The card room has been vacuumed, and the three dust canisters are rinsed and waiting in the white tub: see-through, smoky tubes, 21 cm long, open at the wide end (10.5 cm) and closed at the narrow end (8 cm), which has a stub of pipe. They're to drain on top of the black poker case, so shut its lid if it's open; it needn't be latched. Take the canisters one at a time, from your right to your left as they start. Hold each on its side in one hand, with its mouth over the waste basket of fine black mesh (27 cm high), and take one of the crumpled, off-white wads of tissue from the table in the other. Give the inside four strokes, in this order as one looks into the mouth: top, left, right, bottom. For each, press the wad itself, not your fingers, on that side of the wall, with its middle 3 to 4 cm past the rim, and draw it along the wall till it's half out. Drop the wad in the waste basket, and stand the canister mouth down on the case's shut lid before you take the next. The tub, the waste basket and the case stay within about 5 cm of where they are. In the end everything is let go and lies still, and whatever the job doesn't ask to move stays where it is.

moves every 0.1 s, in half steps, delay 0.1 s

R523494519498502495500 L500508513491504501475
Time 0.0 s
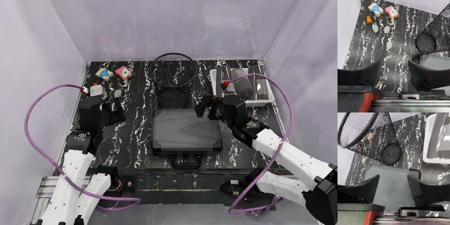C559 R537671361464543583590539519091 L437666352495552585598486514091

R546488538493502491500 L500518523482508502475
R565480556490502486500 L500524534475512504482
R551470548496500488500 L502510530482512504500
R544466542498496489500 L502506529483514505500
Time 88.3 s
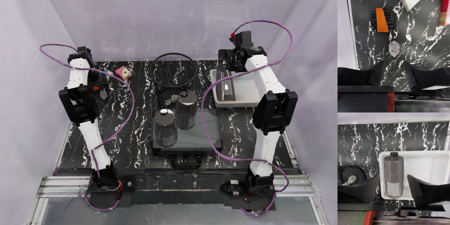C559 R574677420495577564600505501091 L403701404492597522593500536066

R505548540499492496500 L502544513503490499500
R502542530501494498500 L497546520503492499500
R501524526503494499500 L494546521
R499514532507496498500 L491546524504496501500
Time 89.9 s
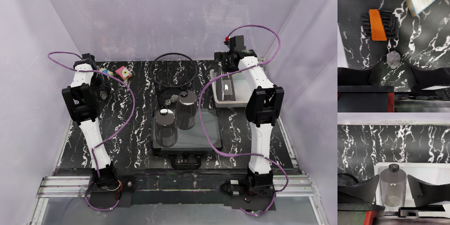C559 R573689431494577563600504504091 L402712407491597523592499539066

R498506506
R501506504
R501506504
R501504503
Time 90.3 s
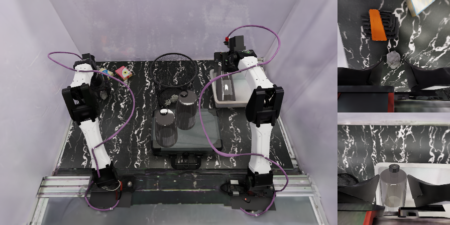C559 R573690431494577563600505504091 L402712407491597523592499539066

hold
hold
hold
hold
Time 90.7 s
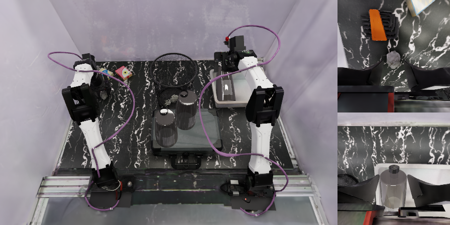C559 R573690431494577564600505504091 L402712407491597523592499539066

R501504498
R501504498498500499460 L500498500500500500460
R501504498498500499460 L500498500500500500460
R501504498498500499460 L500498500500500500460
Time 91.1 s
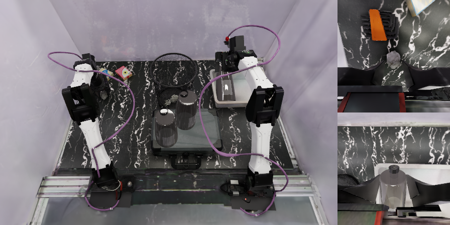C559 R573690431494577564600505504076 L402712407491597523592499539029

R501502498498500499460 L500498500500500500472
R501502498498500499460 L500498500500500500475
R501502498498500499460 L500498500500500500475
L500498500500500500475
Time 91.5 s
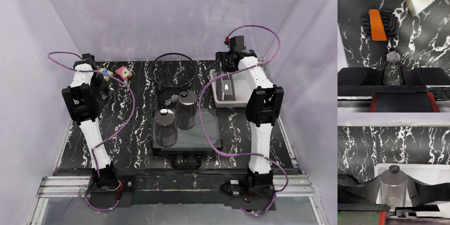C559 R573690431494577564600505504076 L402712407491597523592499539026

R506454489505498498490 L501458504502500501490
R512404483511498498490 L499418508504500501490
R517374476514498497490 L515376512511504500490
R520344473518498498490 L531358509515506495490
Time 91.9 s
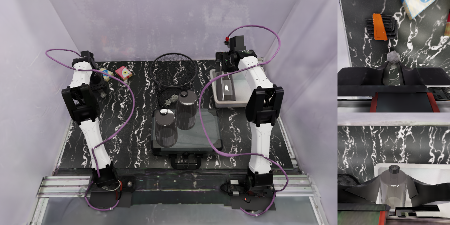C559 R574689430494578562600505503076 L401702410490596527592499539026

R516350480520496499490 L535406491506506494490
R510332478526500505490 L562402495515512488490
R508330473526502511490 L585394506525516484490
R505350470522504521490 L595380513535518481490
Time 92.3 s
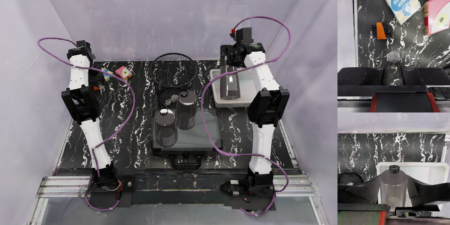C559 R577674430494574567600506503076 L406693411493595531593495535026

R501362473522508527490 L597370520541518481490
R499380474521508531490 L590378527544518480490
R491382478522510538490 L594386534548520479490
R485382482526512546490 L603392538551522476490
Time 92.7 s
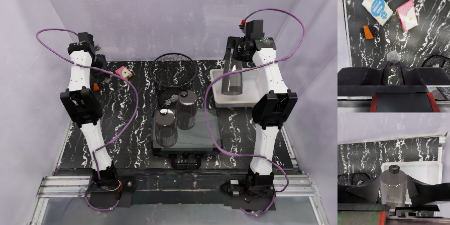C559 R578662428489568572598518498076 L418678413503589546595483526026

R483386488527512548490 L606396536551522476490
R483384494530512547490 L603388538555522477490
R484388498529508543490 L589390537552520479490
R483390500530508541490 L583392535552520481490
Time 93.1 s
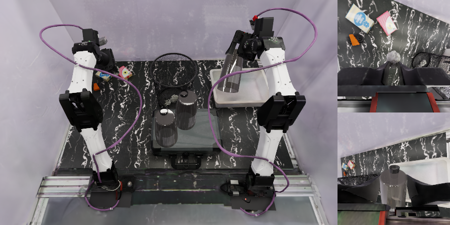C559 R578654427482561577592538491076 L432669416516579559595471513026

R482392498527508542490 L584394533552520481490
R484396496527506537490 L580402527547518481490
R484384496529508543490 L592394523552522479490
R484376496530508547490 L598380523558524476490
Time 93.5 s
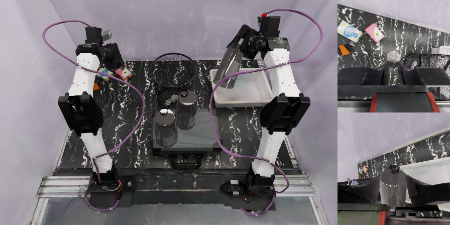C559 R577649429477553581584554488076 L442662419525568569593464502026

R482366496532510552490 L609370516563526474490
R483380494528506540490 L584382514552522479490
R479380492527506542490 L589376507556524476490
R471378492529506544490 L589376501558524474490
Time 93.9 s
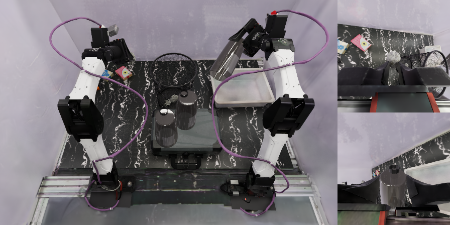C559 R577640430473543586570570487076 L455653421537551577589456486026

R464372493528508551490 L602376490561528473490
R466372494528510551490 L607370480563530474490
R471382492527508537490 L582380485554524479490
R471388492526508535490 L574382478552522479490
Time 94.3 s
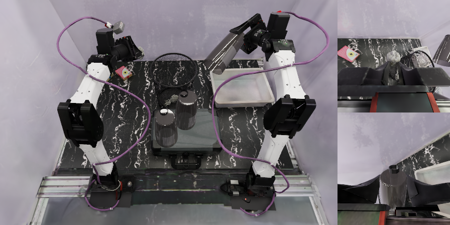C559 R575633433471533590552584486076 L468645420550532580582452469026

R474398489523508530490 L557394478547518481490
R459402489524508534490 L566398465550520480490
R443404488524508539490 L577396452552522479490
R435404487525508537490 L577394447552522481490
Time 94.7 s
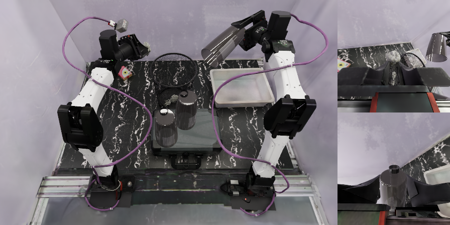C559 R573629435472527592538591485076 L476640418556517581576451458026

R417408489526506539490 L573386446554518479490
R410414491527506542490 L564384447557514478490
R414420492526506539490 L555394450552510479490
R410426491526506539490 L552404451552508479490
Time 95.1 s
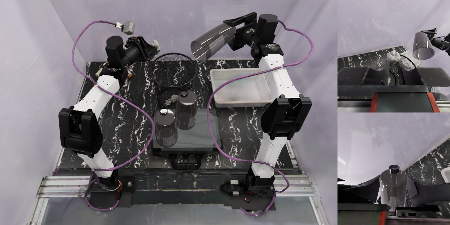C559 R560629436470521593521597485076 L487633412563500577568453444026

R412426489527506537490 L547410453550508480490
R421434490526508535490 L543416452547508481490
R432438488525506530490 L535420455542506483490
R458436487523506523490 L533422457540506483490
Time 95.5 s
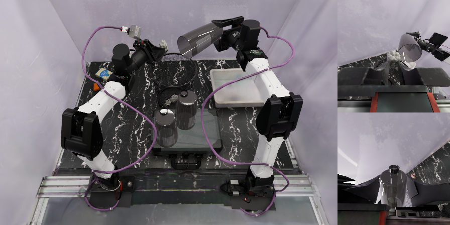C559 R547629437469513594507599488076 L495629407567485573563458434026

R483438488520506516490 L528426459538504484490
R498444489518506509490 L524432462535504485490
R498448487517504506490 L519440464530502488490
R497452486516502504490 L514448469526502488490
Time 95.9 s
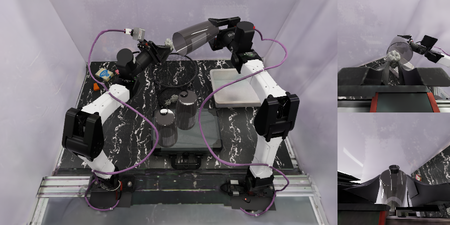C559 R545627437470509595502600491076 L500624404568474569559463428026

R495454485514502503490 L512456472522502491490
R495458485512502502490 L511460474521502490490
R495460483510500502490 L513464475521502490490
R494464483508500501490 L513468475518502492490
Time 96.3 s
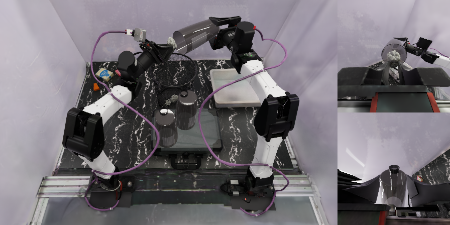C559 R546625437472506596501600494076 L502621402567468567557466426026

R495470485506498502490 L509476480515502493490
R498482493 L504480484512500496490
L500484489510500495490
R501512504 L499488491508500496490
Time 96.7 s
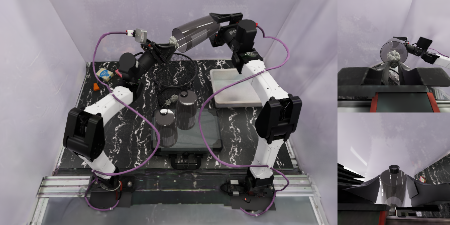C559 R545619435471501596500600499076 L504619401568465565556467424026

R500516506 L500488489508500496490
R500516506 L499490491508500496490
R501516504 L499490491507500498490
R501516504 L501488492
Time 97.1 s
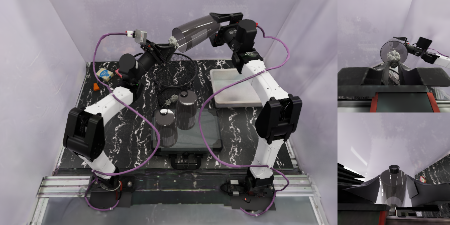C559 R545619435471501596500600499076 L504619400567463564556468423026

R501514504 L500490494
R501514504 L499494496
R500514506 L499496497
R501512504
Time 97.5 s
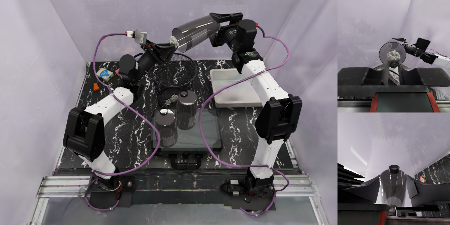C559 R545620435471502596500600498076 L504618400567462563555469423026

R501510504
R501510504
R501508504
R499506504
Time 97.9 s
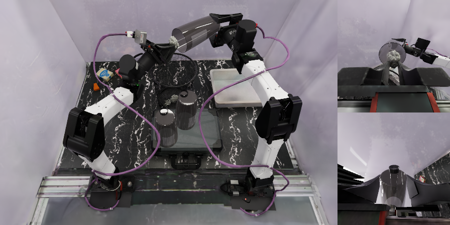C559 R545620435471503596500600497076 L504618400567462563555469423026

R499504502
hold
R500494500
R500494500
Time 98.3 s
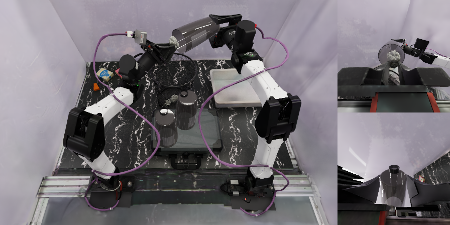C559 R545622436471504596500600496076 L504618400567462563556469423026

R500494500
R500494500
R500494500
R500494500
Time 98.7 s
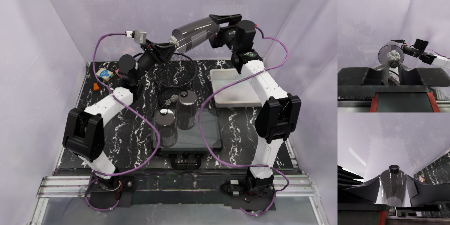C559 R545622436471504596500600496076 L504618399567462563556470423026

R500494500
R500496500
hold
hold
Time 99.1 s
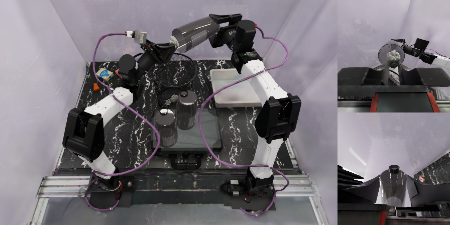C559 R545621436471503596500600497076 L504618400567462564556469423026

hold
L519492518504502495490
L539484533507502492490
L555484548510504489490
L566492554509504486490
L561504554507504486490
L557502553507504486490
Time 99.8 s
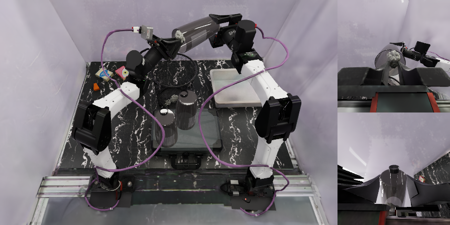C559 R545621436471503596500600497076 L512617406567457561553471421026

L536472536509504486490
L514446520508502490490
L502450507505502491490
L499464504503502492490
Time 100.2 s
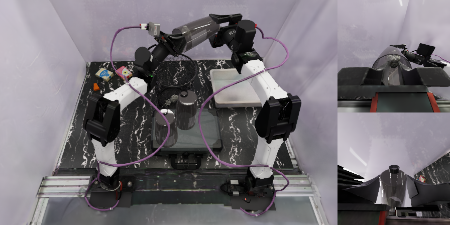C559 R545620436471502596498600497076 L517614411566454559552471420026

R500506500 L490478488504504495490
R500510500 L481488472503506497490
R500510500 L473488464504506499490
R500510500 L466482458505508498490
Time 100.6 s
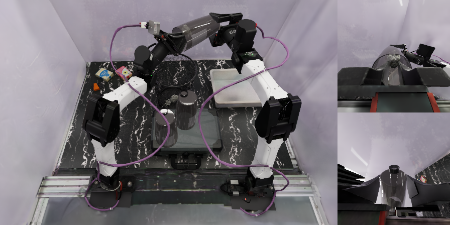C559 R545620436471502596500600498076 L516615409567455560551470420026

R500508500 L461472460508506496490
R500508500 L458474463506504496490
R500508500 L466494471491502488490
R500508500 L475508474478500479490
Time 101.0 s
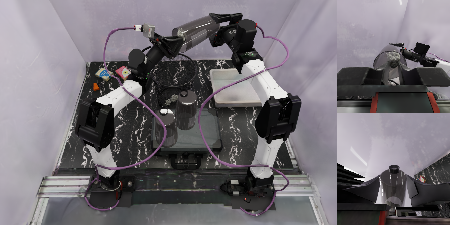C559 R545620436471502596500600498076 L511614404567456559551469420026

R500508500 L485510484465496474490
R502506501 L491510497455490473490
R502504501 L493500508448486473490
R500504500 L497498509444484473490
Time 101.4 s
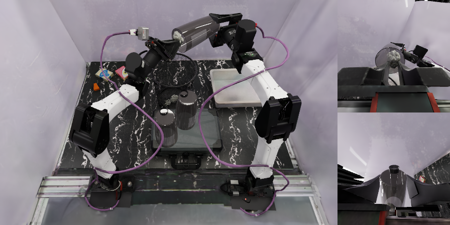C559 R545620436471503596500600497076 L508615403560460569550451428026

L493498512442484472490
L491494518442482472490
L492494516444482473490
L493498512443484475490
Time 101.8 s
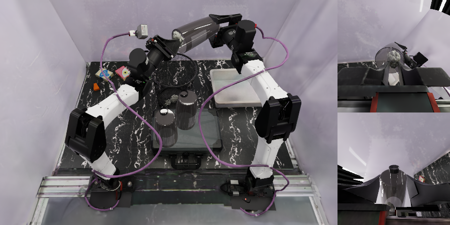C559 R545621436471503596500600497076 L508615404549474583549429449026

L495504509443486475490
L495510507441486476490
L496512505441486476490
L497514503441486476490
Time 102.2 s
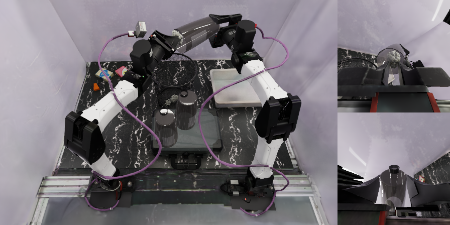C559 R545621436471503596500600497076 L507616405541493591544414473026

L499520504456490482490
L502530505468494488490
L505542508479498494490
L509538510485500499490
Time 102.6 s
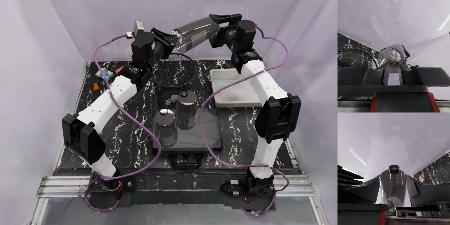C559 R545621436471503596500600497076 L506617405537506593540409490026

L509532510490500498490
L510528512492500499490
L510526512494500498490
L511524510
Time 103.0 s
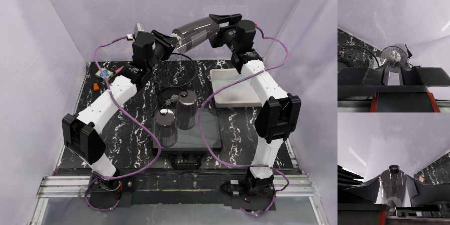C559 R545621436471503596500600497076 L506618405537508593540409492026

L511522510
L511522510
L511522510
L511522510
L511520510
L508510507
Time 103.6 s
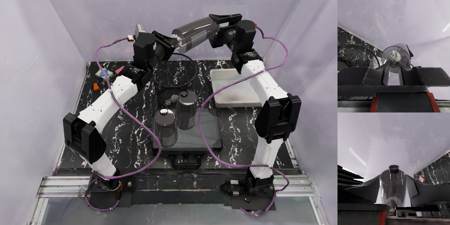C559 R545621436471503596500600497076 L507621406537510592540408495026

L504498501
L501488498
L499486497
L499490497
